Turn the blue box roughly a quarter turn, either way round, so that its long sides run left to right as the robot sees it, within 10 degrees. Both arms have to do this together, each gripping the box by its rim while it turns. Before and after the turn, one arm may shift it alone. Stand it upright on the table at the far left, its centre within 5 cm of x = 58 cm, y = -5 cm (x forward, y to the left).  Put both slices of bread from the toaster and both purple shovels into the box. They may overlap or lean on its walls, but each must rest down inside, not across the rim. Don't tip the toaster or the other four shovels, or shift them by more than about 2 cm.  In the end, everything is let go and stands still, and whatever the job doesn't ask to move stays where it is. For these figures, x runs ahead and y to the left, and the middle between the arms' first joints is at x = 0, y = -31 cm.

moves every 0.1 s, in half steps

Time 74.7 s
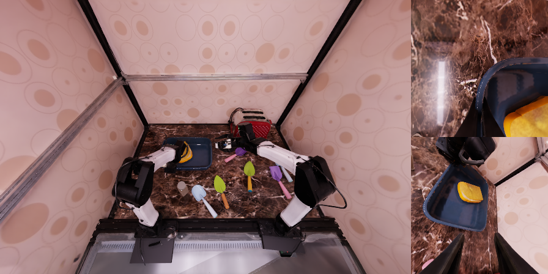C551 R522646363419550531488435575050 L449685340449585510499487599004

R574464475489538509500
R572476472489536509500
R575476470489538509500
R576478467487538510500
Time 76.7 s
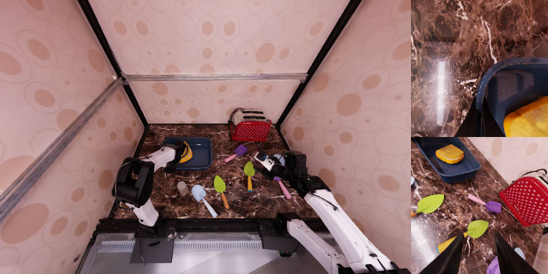C551 R577649332455565562560471574050 L449685340449585510499487599004

R568520443478534506500
R569524441476534508500
R561522443478530506500
R557520441479528508500
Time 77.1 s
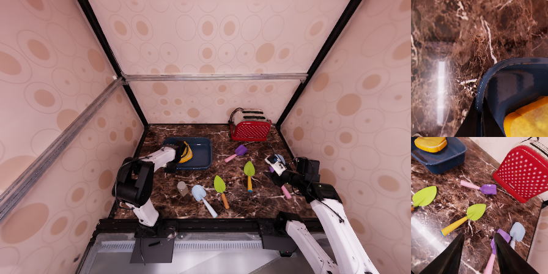C551 R590652325467571562575479563050 L449685340449585510499487599004

R555518437479526508500
R550512443484522508500
R549512446485522507500
R550508448488522507500
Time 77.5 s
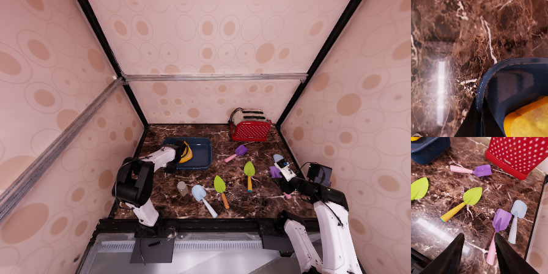C551 R602656317476578559586489550050 L449685340449585510499487599004

R544504456491518505500
R543512464489518505500
R544522468489518505500
R539520476490516504500
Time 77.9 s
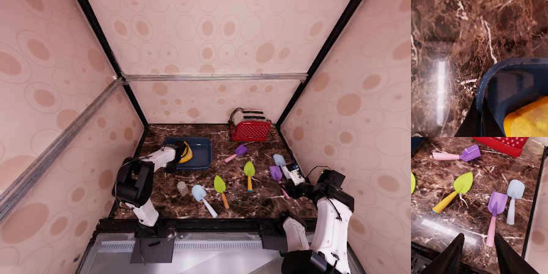C551 R612660311483582554593495536050 L449685340449585510499487599004

R544528480490522504500
R540534485489520502500
R543540485489522502500
R543542490490522499500
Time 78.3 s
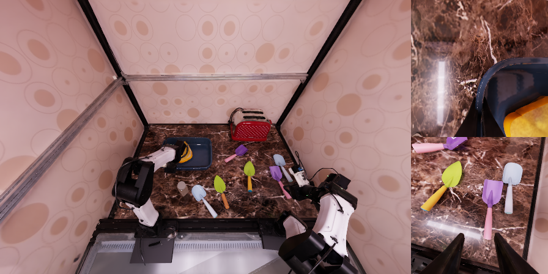C551 R619666309486586549597501526050 L449685340449585510499487599004

R537536496493520497500
R532528499495516496500
R529522498495516496500
R527518498498516497500
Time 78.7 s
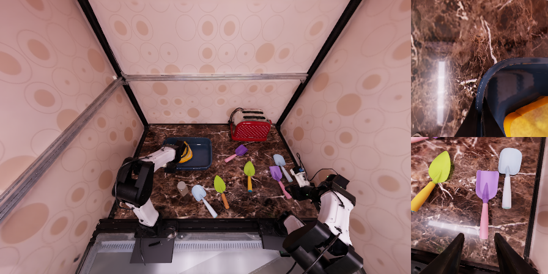C551 R623671308488588545598503521050 L449685340449585510499487599004

R521518496499514498500
R518514496499514498500
R517514497497514499500
R515514498497514499500
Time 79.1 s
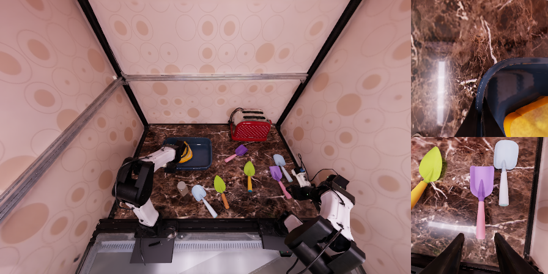C551 R626673308490589544599503516050 L449685340449585510499487599004

R512512497499512498500
R507508496502508499500
R505504497502506499500
R502502496
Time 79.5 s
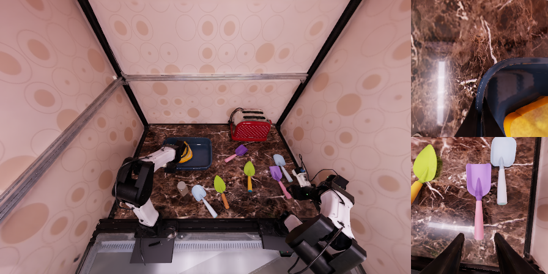C551 R627675308491590543599503514050 L449685340449585510499487599004

R501502497
R501502497
hold
hold
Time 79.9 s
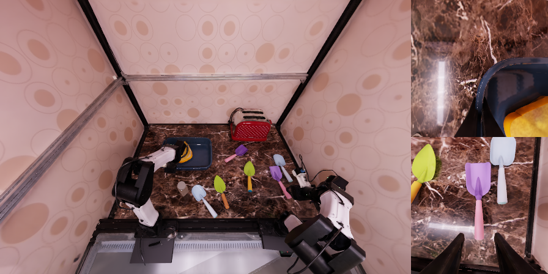C551 R627675308492590544599503512050 L449685340449585510499487599004

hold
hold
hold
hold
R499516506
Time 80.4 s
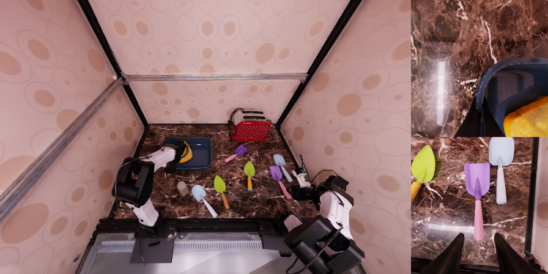C551 R627675308493590544599503512050 L449685340449585510499487599004

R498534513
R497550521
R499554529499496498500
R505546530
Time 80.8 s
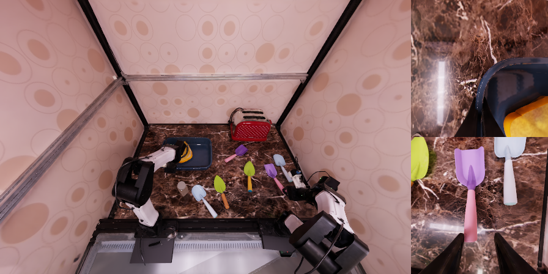C551 R625683309490590542599505512050 L449685340449585510499487599004

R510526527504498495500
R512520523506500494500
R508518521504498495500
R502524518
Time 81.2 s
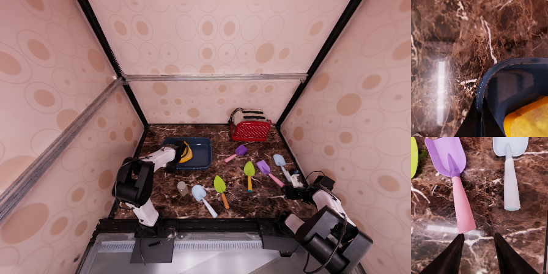C551 R626687312491590543599504512050 L449685340449585510499487599004

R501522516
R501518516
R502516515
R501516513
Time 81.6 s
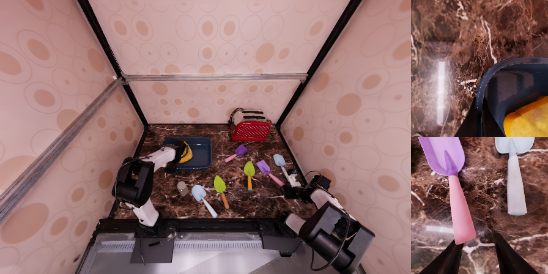C551 R626690313492590544599504512050 L449685340449585510499487599004

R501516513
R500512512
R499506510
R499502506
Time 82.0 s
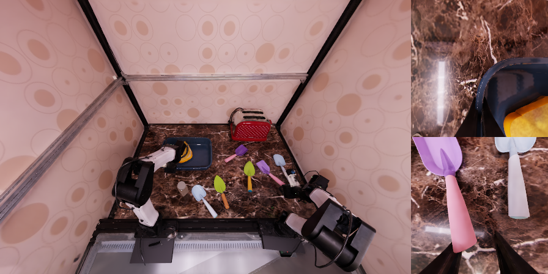C551 R627692314492589544599503512050 L449685340449585510499487599004

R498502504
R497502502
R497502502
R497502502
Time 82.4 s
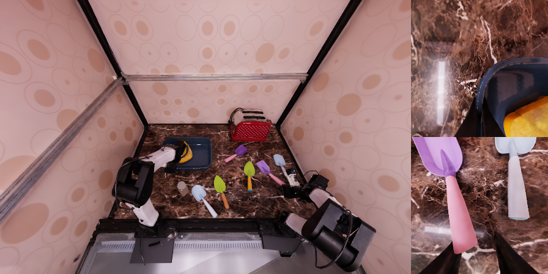C551 R626692315492589544599503512050 L449685340449585510499487599004

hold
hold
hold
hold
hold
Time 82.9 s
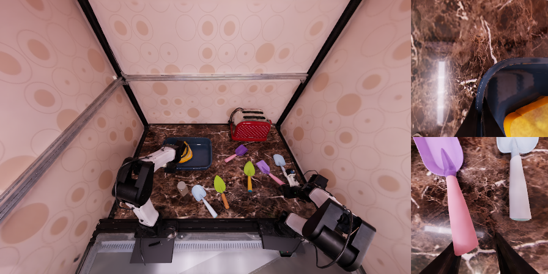C551 R626692315492590544599503513050 L449685340449585510499487599004

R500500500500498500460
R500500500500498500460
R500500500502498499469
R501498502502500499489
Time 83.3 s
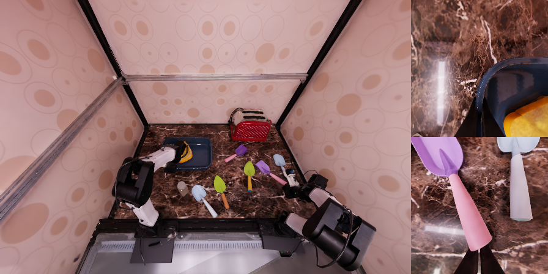C551 R626692315492590543599503513001 L449685340449585510499487599004

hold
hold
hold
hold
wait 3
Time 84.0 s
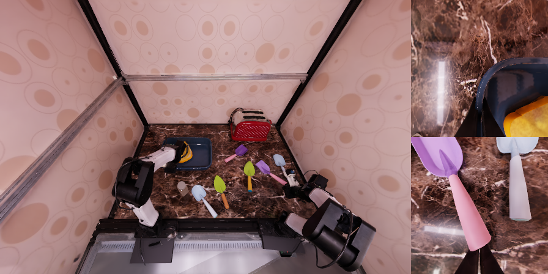C551 R626692315492590544599503513000 L449685340449585510499487599004

hold
hold
R501484490500500500540
R502466480500500500540
R501440471500494500536
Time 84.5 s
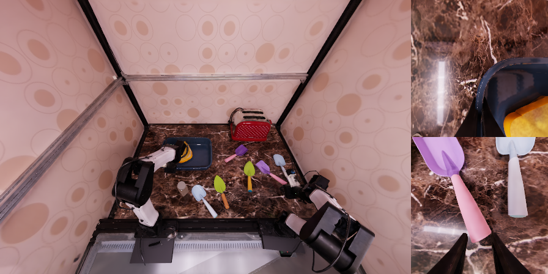C551 R626690313493589544599501513042 L449685340449585510499487599004

R499418468499488503511
R489424493498472504506
R473442514495456508500
R466468528492450510500
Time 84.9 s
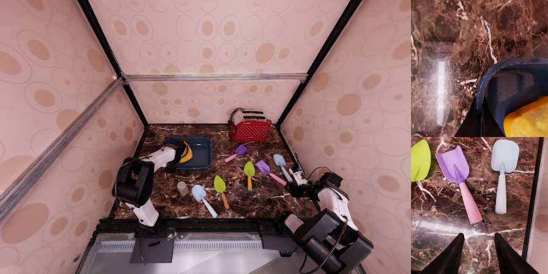C551 R627678314490589544597499524050 L449685340449585510499487599004

R466478533494452509500
R475480532499460506500
R482484520500474504500
R487486517500478504500
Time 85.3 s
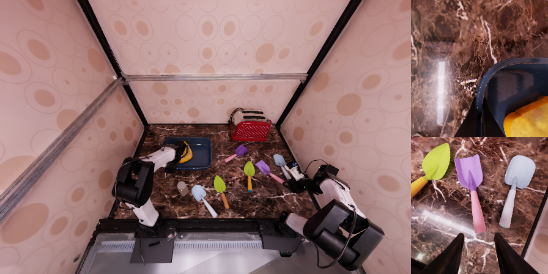C551 R624677319481590540591501541050 L449685340449585510499487599004

R487488517500480504500
R489486521500480504500
R489486521500480504500
R489486521500480504500
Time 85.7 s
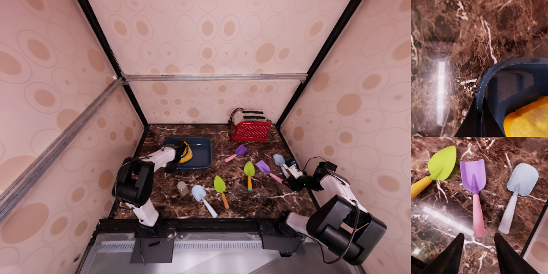C551 R623676321478590538587501549050 L449685340449585510499487599004

R489486521500480504500
R489488516500484504500
R492490510500488504500
R493492504500492504500
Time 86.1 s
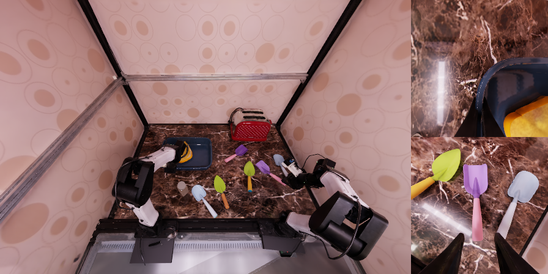C551 R623675324476590537584500554050 L449685340449585510499487599004

R492492503499496506500
R492492503499496506500
R495492503
R495494503
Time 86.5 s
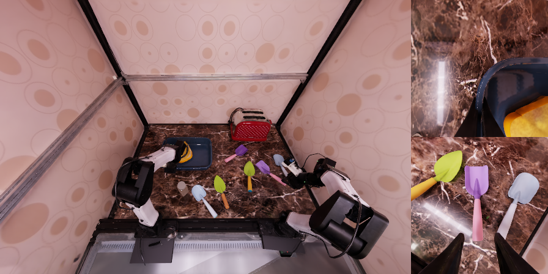C551 R623674324474590536583501555050 L449685340449585510499487599004

R496498500
R496500498
R497500499
hold
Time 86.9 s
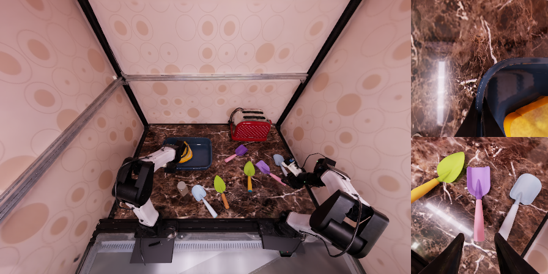C551 R622674324473589536583503556050 L449685340449585510499487599004

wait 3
R497514507498500497500
R495530510494500494500
R492548517490500492500
R496560512486502490500
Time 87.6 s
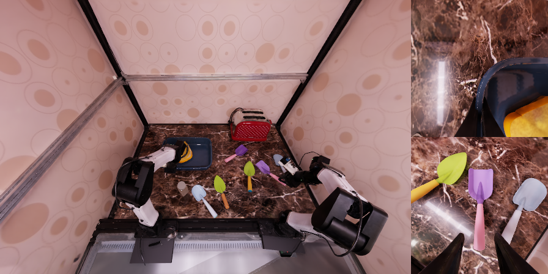C551 R619677326472590533580503559050 L449685340449585510499487599004

R498562508486506490500
R507544503491508489500
R508536502494508490500
R508534502494506490500
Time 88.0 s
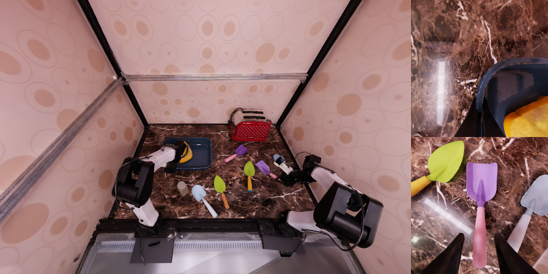C551 R618683328474592530580503560050 L449685340449585510499487599004

R506536501492506491500
R503536498490506492500
R505532497492506491500
R505530497493506493500
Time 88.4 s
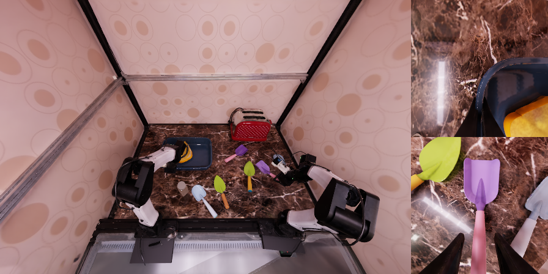C551 R617686330476593528580503560050 L449685340449585510499487599004

R504530495493506493500
R504528495491506494500
R505522492494506494500
R506518491494506494500
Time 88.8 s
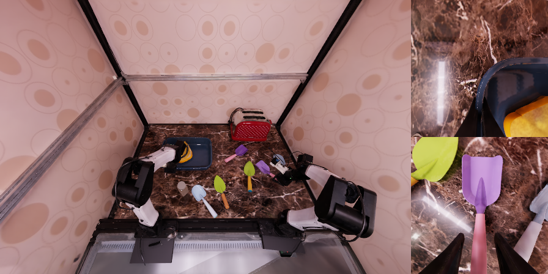C551 R617688330477594526580503560050 L449685340449585510499487599004

R508514490497506495500
R507514489495504496500
R507514489495504496500
R505514490495504496500
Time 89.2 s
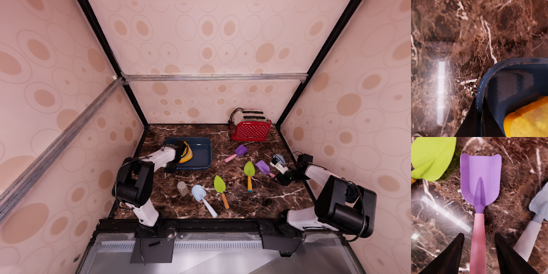C551 R617689330478594526581503559050 L449685340449585510499487599004

R505512490496504498500
R505508492
R503504498
hold
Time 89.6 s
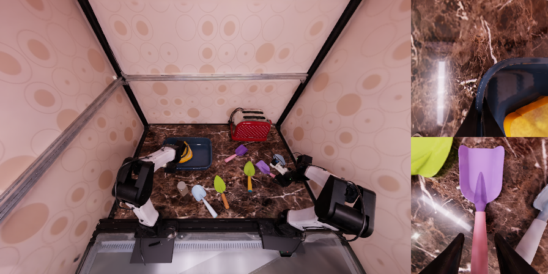C551 R617690329479595525581503558050 L449685340449585510499487599004

hold
hold
hold
R499500498500500500460
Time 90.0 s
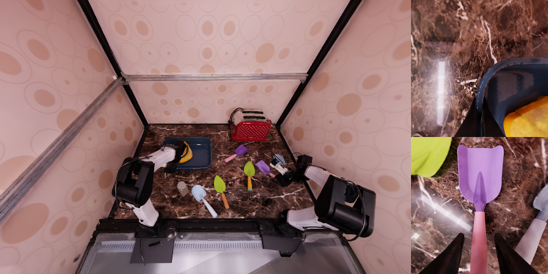C551 R617690329479595525581502558041 L449685340449585510499487599004

R499500498500500500460
R499498498500500500469
R499498498500500500479
R499498498500500500479
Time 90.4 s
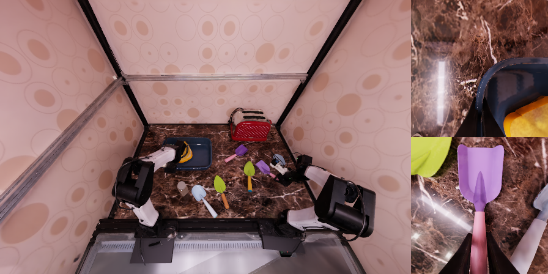C551 R617690329479595525581503558022 L449685340449585510499487599004

R500498500500500500479
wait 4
R500470500
R500440500
R498396504
R497364511
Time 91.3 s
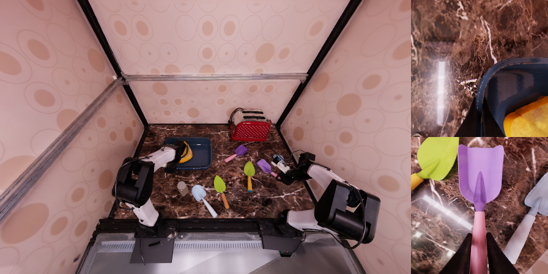C551 R618681330480595525582502558022 L449685340449585510499487599004

R469364515504494502490
R436380511500488507490
R408424510496484509490
R402456513496484512490
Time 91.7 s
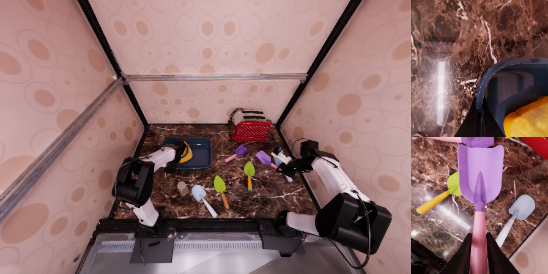C551 R609665333477594525577501564022 L449685340449585510499487599004

R406476519499488510490
R413480530504488510490
R415482541508490509490
R415484548511490510490
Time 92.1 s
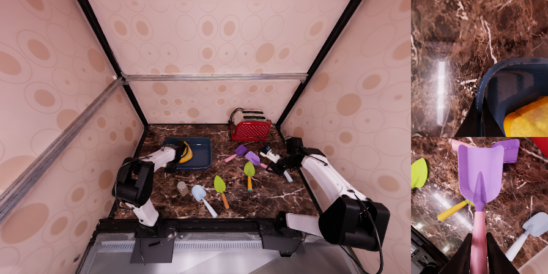C551 R594664334472594520571506571022 L449685340449585510499487599004

R440486544511494507490
R440484547512494509490
R433482551514492510490
R413484556514486510490
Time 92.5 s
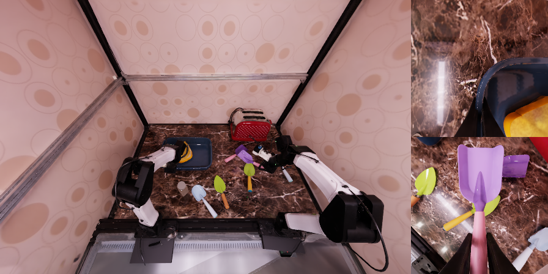C551 R584665337469593519567508574022 L449685340449585510499487599004

R432484549512490509490
R432482549514490510490
R427480553516490511490
R408482557516486511490
